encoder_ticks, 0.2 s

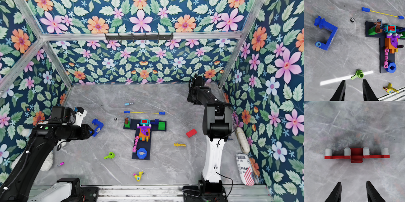R joints -2 127 99 -33 9 19, 539 -345 56, 46 -17 -87, -37 -93 -2, 39. L joints -1 60 54 -56 19 -5, 247 247 177, 42 -33 -85, -9 -94 32, 27. Camera -119 -67 883, 62 1 -78, 0 -100 -1
2030,3491,3176,1671,2151,2259,39,2040,2733,2667,1406,2264,1990,27

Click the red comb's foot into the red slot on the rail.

2029,3507,3188,1680,2163,2260,39,2080,2722,2647,1415,2315,2037,28
